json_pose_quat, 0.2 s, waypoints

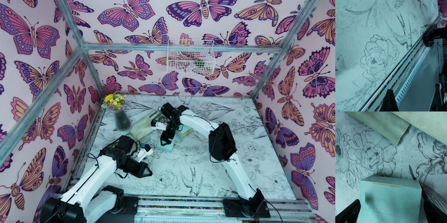R 346 89 47, -11 36 -93, 95 -22 -20, 95. L 116 150 108, -9 -72 -69, -41 -60 68, 0. Camera -120 68 861, 64 1 -77, 2 -100 1
{"right": {"position": [0.346, 0.089, 0.047], "rotation": [0.182, -0.780, -0.595, -0.067], "gripper": 0.095}, "left": {"position": [0.116, 0.150, 0.108], "rotation": [0.391, 0.894, -0.213, 0.044], "gripper": 0.000}}

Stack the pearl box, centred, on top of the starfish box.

{"right": {"position": [0.342, 0.095, 0.049], "rotation": [0.179, -0.779, -0.596, -0.073]}, "left": {"position": [0.116, 0.149, 0.108], "rotation": [0.387, 0.897, -0.210, 0.040]}}
